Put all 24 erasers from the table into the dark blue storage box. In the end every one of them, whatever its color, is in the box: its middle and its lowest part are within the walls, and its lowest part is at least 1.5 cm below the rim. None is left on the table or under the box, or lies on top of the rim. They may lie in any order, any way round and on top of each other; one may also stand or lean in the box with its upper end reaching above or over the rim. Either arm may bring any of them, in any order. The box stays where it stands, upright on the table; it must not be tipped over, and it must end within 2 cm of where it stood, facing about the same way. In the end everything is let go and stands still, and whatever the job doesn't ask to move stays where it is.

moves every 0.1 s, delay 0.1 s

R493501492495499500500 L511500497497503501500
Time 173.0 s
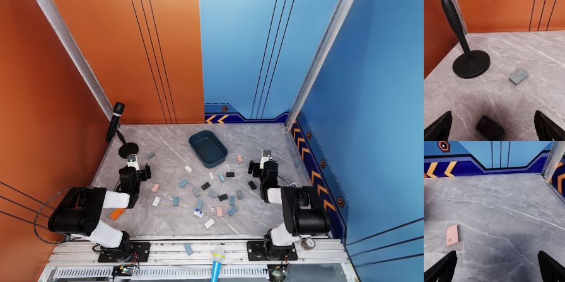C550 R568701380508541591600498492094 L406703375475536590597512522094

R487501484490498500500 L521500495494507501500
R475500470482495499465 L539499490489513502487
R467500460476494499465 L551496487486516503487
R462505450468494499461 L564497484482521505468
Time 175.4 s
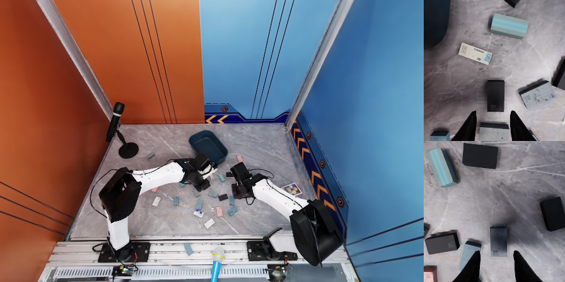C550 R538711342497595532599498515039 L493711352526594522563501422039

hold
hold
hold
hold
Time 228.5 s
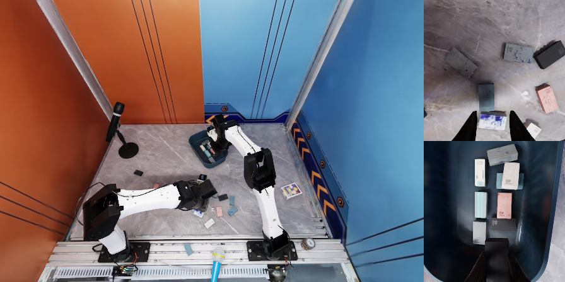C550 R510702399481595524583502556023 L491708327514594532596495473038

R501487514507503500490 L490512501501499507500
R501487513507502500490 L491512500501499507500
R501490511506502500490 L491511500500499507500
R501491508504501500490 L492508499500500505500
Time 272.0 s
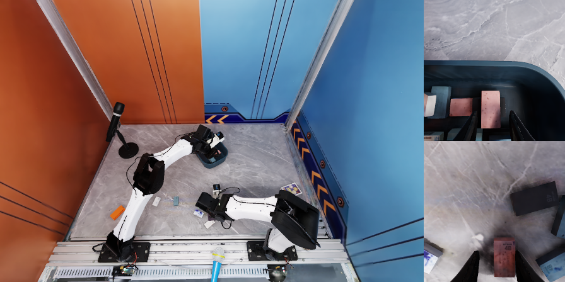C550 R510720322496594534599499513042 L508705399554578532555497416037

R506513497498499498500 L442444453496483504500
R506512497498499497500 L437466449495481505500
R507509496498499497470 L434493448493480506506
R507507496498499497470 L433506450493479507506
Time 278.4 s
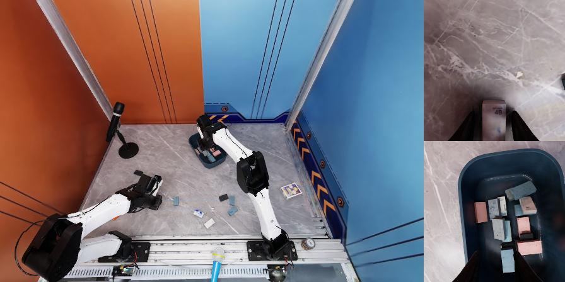C550 R497694393483591537591500541039 L436720334511593535596499472042

R535495431501520501500 L499505496498501501469
R535500434502521501500 L499504496497501501482
R535501434502521501500 L500503496497501501489
R535501434502522501500 L500494496497501501489
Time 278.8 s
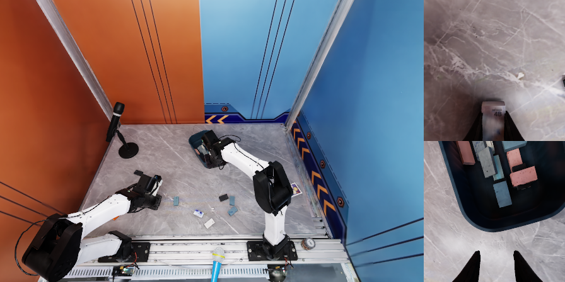C550 R509697368492594534597499525039 L436720334510593535596500473023

R536503434502522501500 L500485497497501501489
R537508433501522501500 L502465500498501500490
R539512432501522500500 L505447506502502499490
R537518438500521500500 L512432516505503498490
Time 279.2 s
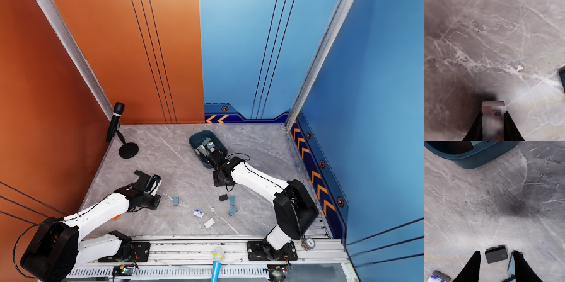C550 R518700348498595533599499510039 L435715333509594533596500473023

R535523445500520499500 L515428520505504498490
R527526465500517499500 L523438531504505498490
R519527481501513498500 L530449540504506498490
R511517495503509499500 L538469550504506498490
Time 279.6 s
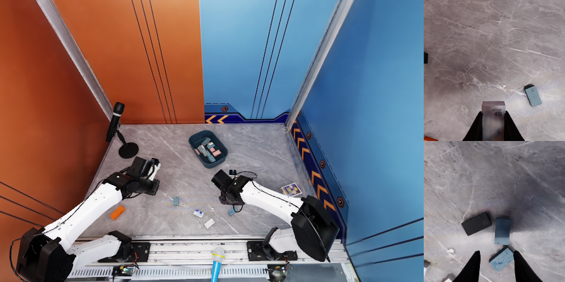C550 R527709331504596529600498493039 L441690345514589543596499471023

R506508500504505500500 L543481558505506498490
R506503501503503499500 L547488565508506497490
R507502499502502498500 L551490573511506495490
R508503498502502497500 L553490577513506494490
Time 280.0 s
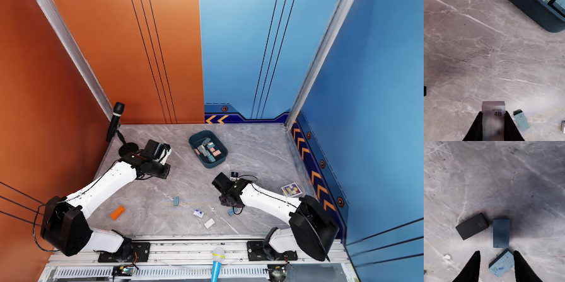C550 R526711332503595530600500490039 L452689362516589543594499467023

R509503498502501497500 L554489579514506494490
R508502497 L555488579515507494490
R505500498 L555488578515507493490
R501497500 L555489577514507493490
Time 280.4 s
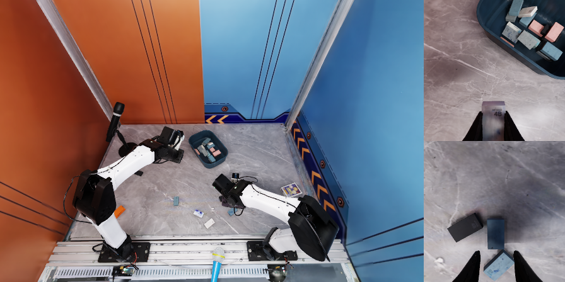C550 R528712331506595531599497489039 L466688386521584551593499463023

R500497500 L556491577513507494490
L556496575513507494490
L556501572512507495490
L550511562511507495490
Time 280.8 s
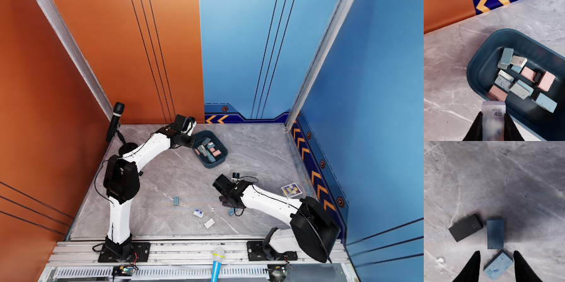C550 R528711331506594532599498489039 L480688410527576559591499459023

L544518554509506496490
L532525534507506497490
L524525522506505498490
L517516510505504498490
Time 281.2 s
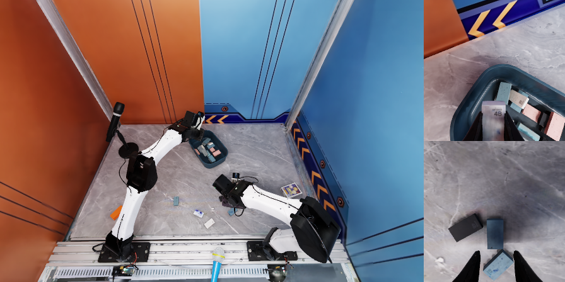C550 R528711331506594532599498489039 L488695423531573562590499456023

L516506508505504498490
L514505506504503498490
L514505504503503498490
L513506504503503498490
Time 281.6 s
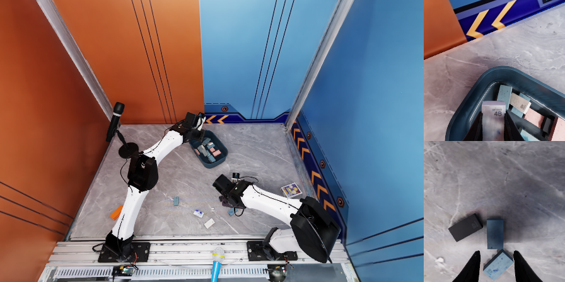C550 R528711331506594532599498489039 L489695424531571563590500456023

L513506503502503499490
L511507502502503499490
L507506502
L504500502
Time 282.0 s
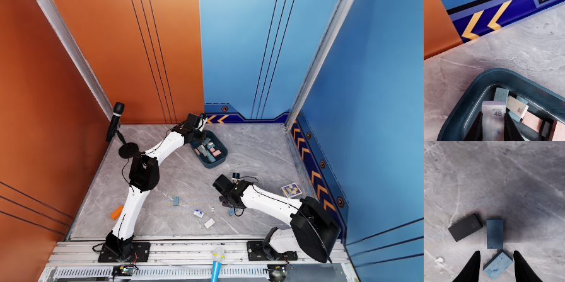C550 R528711331506595532599497489039 L492698424534570563588499453023

L500496503
L499496502
L499497501
L499497500
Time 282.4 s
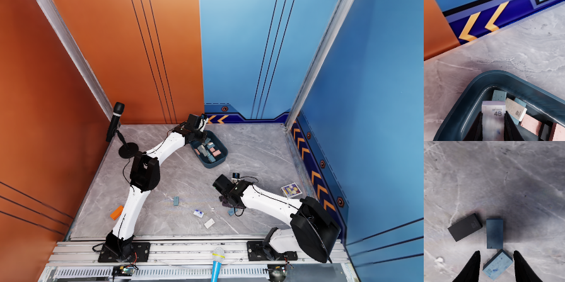C550 R528711331506595532599497489039 L493698425535569564588499453023

L500498500
L499498500
L500498500
L500498500
L500498500
L500498500
L499498500
L500498500
L500498500
R499508501 L502508502
R499517502 L504520505
R498521504 L505534507
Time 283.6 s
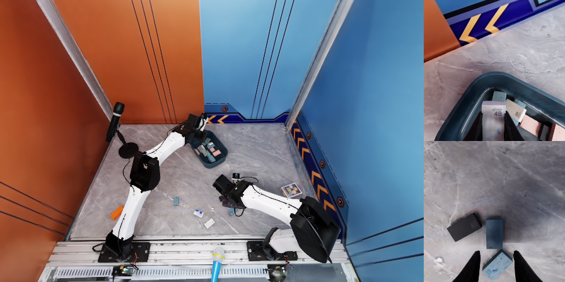C550 R529713331506595532599497489039 L493697425535568564588499453023

R497521506 L506546509
R496515507 L504544507
R496511508 L503534505
R496509507 L502520503500499500515
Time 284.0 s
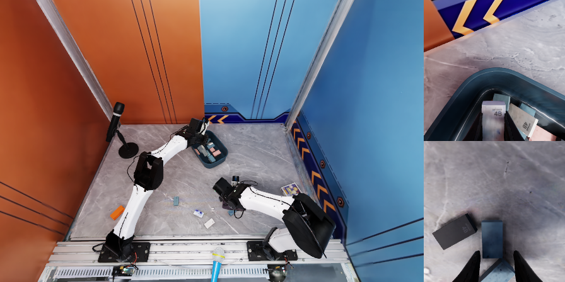C550 R529718331507595531599497489039 L494708427534569563588499453023

R497509506 L501512502501499500515
R498509505 L499501499500499500511
R499509504 L498491496
R499509503 L495471491497497501500
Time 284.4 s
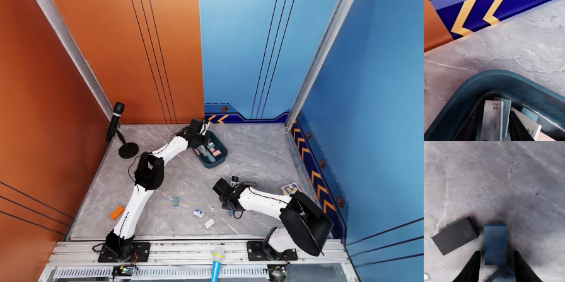C550 R528719331506595532599498489039 L495708428535568564588499453037

R499509503 L493450488496495501500
R499509503 L487437470494492501500
R499509504 L480434452493489501500
R501509503 L471454431490486502500
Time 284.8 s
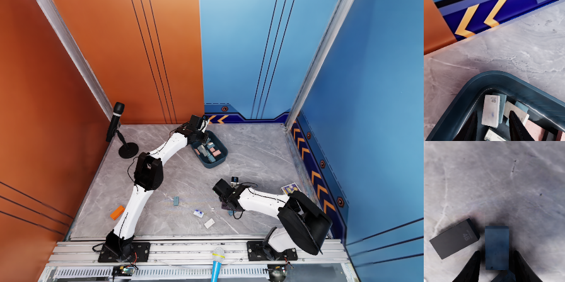C550 R528721332505594533599498489039 L494699424533572562589498455037

R502508501 L467473422489484503500
R502507500498500499472 L465496420489483503506
R502505500498500499472 L464511423489482503506
R502504500498500499485 L463516424489482503500
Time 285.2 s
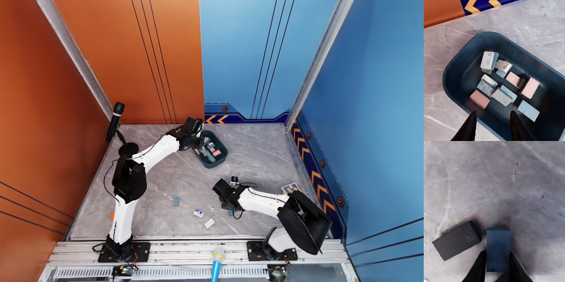C550 R527721332504594533599499490025 L486690399524579556594496465041

R503502500498500499489 L464511428492481502500
R502493500498500499489 L465506428493481502500
R502484500498500499489 L465505427493481502500
R500464506499498499490 L464508425492481503500
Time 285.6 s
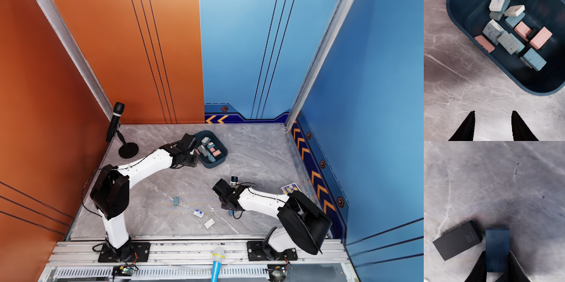C550 R528720332505594532599498490023 L478695375515586549597496478042

R496446514500496500490 L461514423491481504500
R490436533501491501490 L459519422490481505500
R490437544500485500490 L457522422490480505500
R489452556499481498490 L459526430490481505500
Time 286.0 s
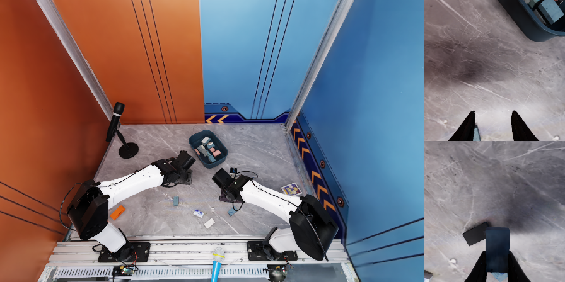C550 R525704338502594534600501494023 L471699351508590543599495491042

R486467563498477496490 L461530439491482506500
R482482568497475496490 L469531460493485506500
R480487573498474497490 L475532477496488505500
R478488576500474499490 L481521490499491504500
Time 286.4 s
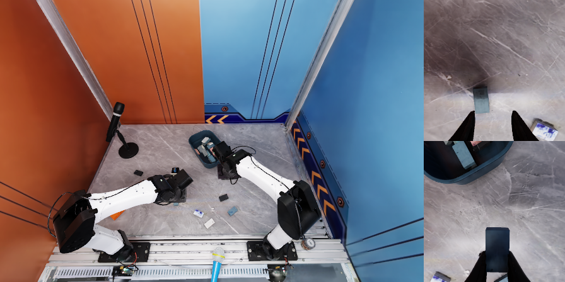C550 R521693359497594534599499511023 L465707334502594534600497502042

R477488578501474500490 L485513495500494504500
R477492578501475500490 L488507498501495504500
R477497579500475500490 L487507497500496505500
R481509569499477500490 L486507497500497505500
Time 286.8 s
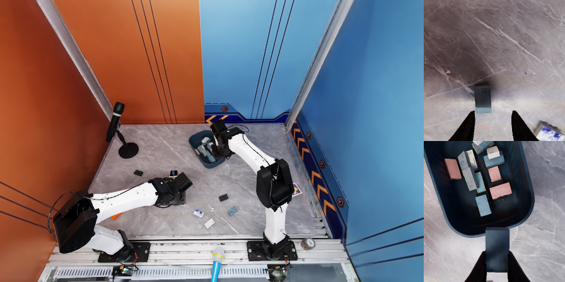C550 R512689389489593534594498534023 L464709333502594534600496507042

R484520559498478499490 L485507496500497505500
R491529534497482499490 L486507496500498505500
R494532519497485499490 L490504497500498504500
R498523505498490500490 L495501498
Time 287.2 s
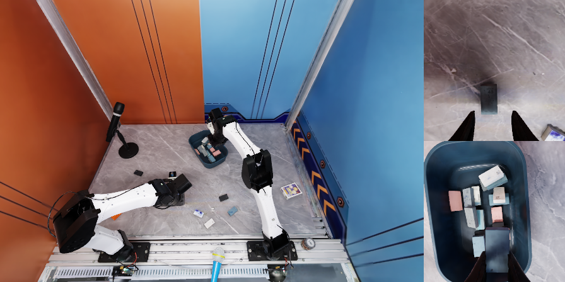C550 R508694404485594532587498549023 L462711333498594534600499508042

R498512505500494501490 L497500499
R500509506500497502490 L498500499
R500505508
R500505508
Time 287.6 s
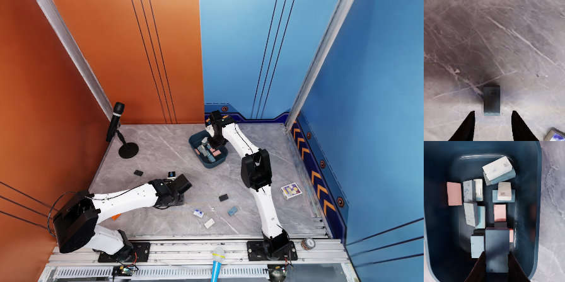C550 R508697403484594529584498554023 L461711333497594535600500510042

R500505508
R500505508
R499505505
R498505503
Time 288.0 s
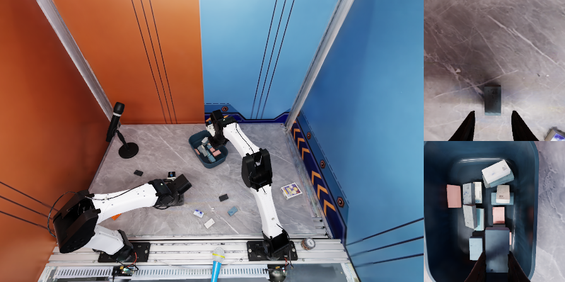C550 R508698404482594529584499554023 L461711333496594535600500510042

R498502502
R499498502
R499496501
R499496501
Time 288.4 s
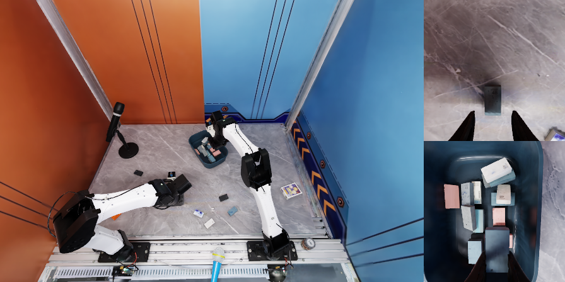C550 R508699405482594529584500554023 L461711333496594535600500510042

R500497501
R500498500
hold
hold
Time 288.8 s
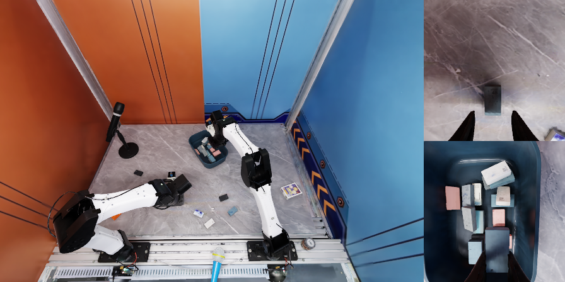C550 R508698405482594529584499554023 L461711333496594535600500510042

hold
R499510502 L500509500
R497521505 L500518500499499500500
R496535508 L500522501
R496549507 L503521504
R497548504 L505516505
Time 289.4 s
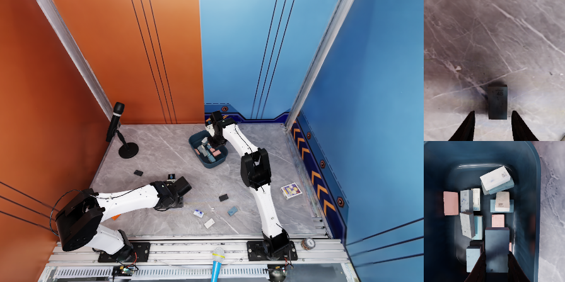C550 R507704408481593531584499554023 L459716332494594533599503510042

R498539503 L505512506502499497500
R498521503500500499515 L505509506
R499510502501500500515 L504508505
R501497498500500500512 L503508505
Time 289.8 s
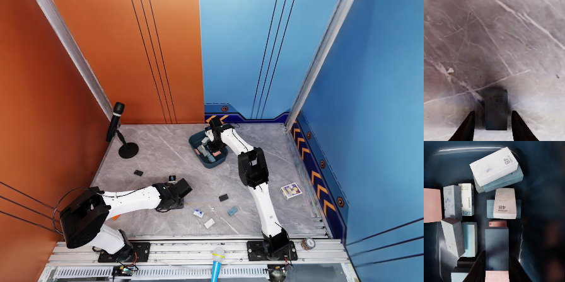C550 R506712409481594530584499554037 L460719332495594534600501510042

R504488495 L502508504
R506470486499501499500 L501508503
R508451479 L501508503
R510437462500503499508 L501508503
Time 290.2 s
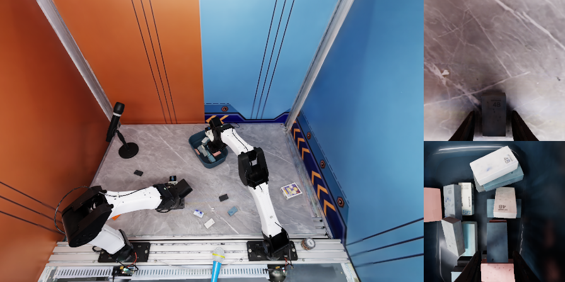C550 R507711407482594528584500554037 L460720333496594534600501510042

R514427448501505500508 L500510502
R515444430501506500517 L499510501
R513466421500507499513 L498509500
R512494418499507498512 L498508500498499501469
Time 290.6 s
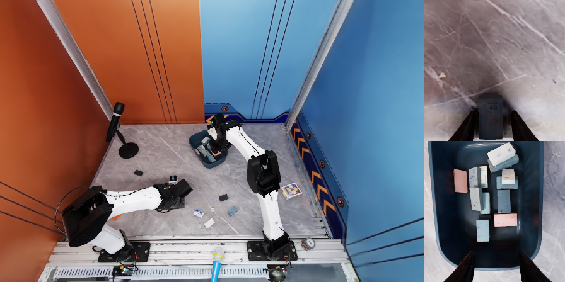C550 R511694392482594529585500552054 L461720333497593536600499510042

R510508425500508499506 L498506499498499501469
R510513429502509500500 L498504498497500501483
R510511433504509500500 L498503497497500501489
R509511436505510501500 L499493498497500501489
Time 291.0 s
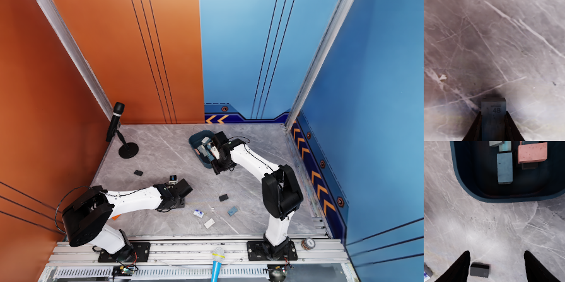C550 R515699361487596524587500548063 L461720334497593537599500510023

R509513437505510501500 L499484499497500500489
R509520446504510501500 L501463501498503500490
R509525453504510501500 L504442504499506499490
R507525474504509501500 L506421511501515497490
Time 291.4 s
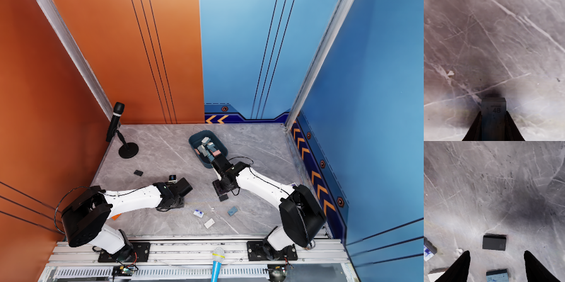C550 R517705340488596525589500545063 L460714333495594534600502509024

R505524489504508501500 L503412513501522498490
R502512502505506501500 L496417522499527500490
R501505505505505501500 L493424528498531502490
R502502503503503500500 L494451546497533503490
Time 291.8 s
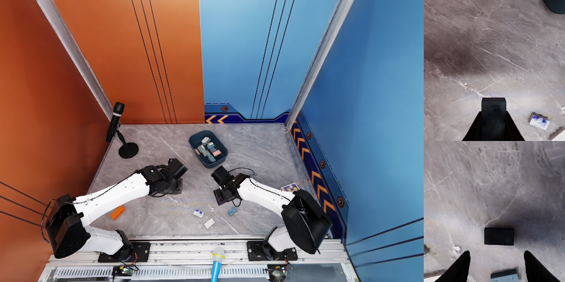C550 R518710337488595527591500541063 L461690341505592538600498493023

R504504500502503498500 L499475558497535503490
R506504498501502498500 L519499562497537503490
R506505497501502497500 L539505562498538501490
R506504497 L560501558501538498490
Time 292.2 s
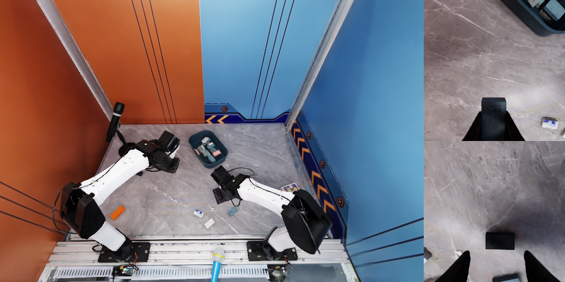C550 R517710338487595530592500539063 L459684361509594532595501468024

R504502498 L571496554503537496490
R502500499 L573499548503535496490
L576504542502535496490
L566517532501532497490
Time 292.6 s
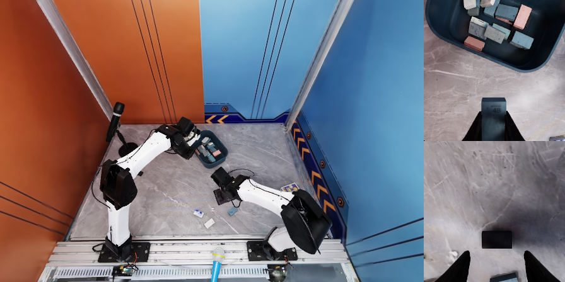C550 R518711337490595530592498538063 L482687383522593528577501436024

L555526524499529498490
L535529510498524499490
L523525504499520498490
L512513496499514497490
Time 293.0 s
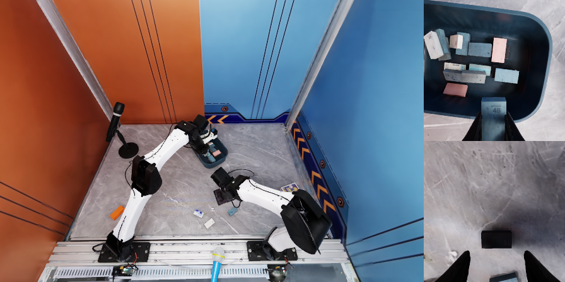C550 R518711337490595530592498538063 L494696391526594522562501421024

L511501497501509496490
L511496500501506495490
L511492501502504495490
L511491502502503495490
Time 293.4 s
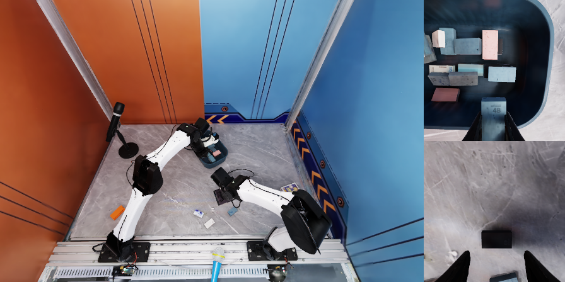C550 R518711337490595530592498538063 L494700389527595518556500417024

L511491501502503495490
L509492502502502496490
L507492503502502496490
L504493503502501497490
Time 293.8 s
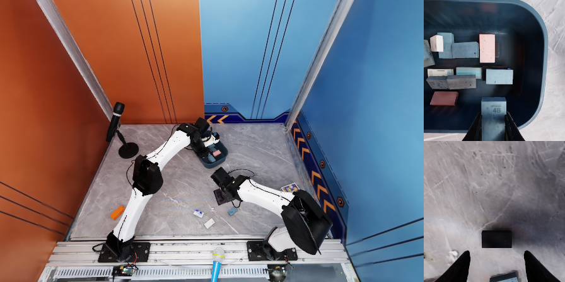C550 R518711337489595530592498538063 L495700389529594518554499416024

L503495502
L501497501
L500498500
L499498500
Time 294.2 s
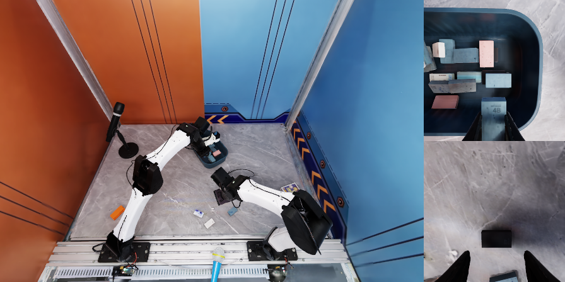C550 R518711337490595530592498538063 L496699390531593519554499416024

L499498500
L499498500
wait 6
R499509501 L503508502
R499519501 L506517503
R498523502 L508529505
R496522504 L509541505
R495517506 L507543503
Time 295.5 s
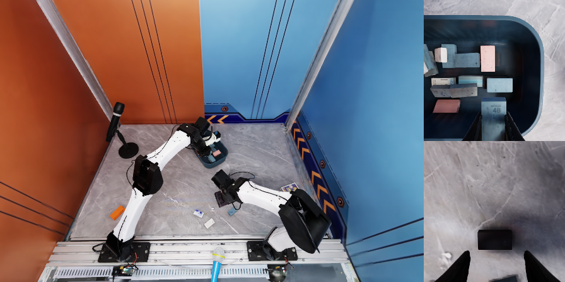C550 R519716336490595529592497538063 L498700391533592521553500415024

R494513507 L505542503498499502490
R495511506 L503537502497499503514
R496511505 L500532501497499503514
R497510504 L497517498497499503511
